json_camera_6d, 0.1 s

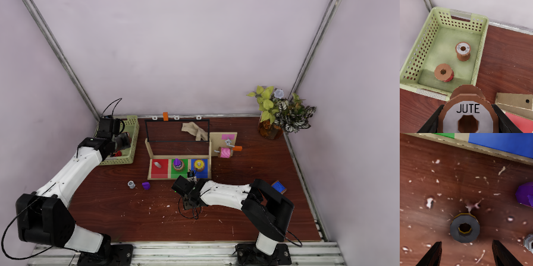R -20 301 869, -5 38 92, 97 -18 13, 60. L -360 39 868, -20 -3 98, 95 -25 18, 53. Camera 900, -1 -63 -77
{"right": {"position": [-0.020, 0.301, 0.869], "rotation": [-0.217, -0.907, 0.361, 0.975, -0.183, 0.126], "gripper": 0.060}, "left": {"position": [-0.360, 0.039, 0.868], "rotation": [-0.242, -0.967, -0.081, 0.950, -0.253, 0.183], "gripper": 0.053}}

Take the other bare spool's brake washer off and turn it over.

{"right": {"position": [-0.016, 0.257, 0.847], "rotation": [-0.158, -0.943, 0.292, 0.986, -0.136, 0.094], "gripper": 0.060}, "left": {"position": [-0.385, 0.021, 0.897], "rotation": [-0.264, -0.963, -0.047, 0.945, -0.268, 0.188], "gripper": 0.013}}
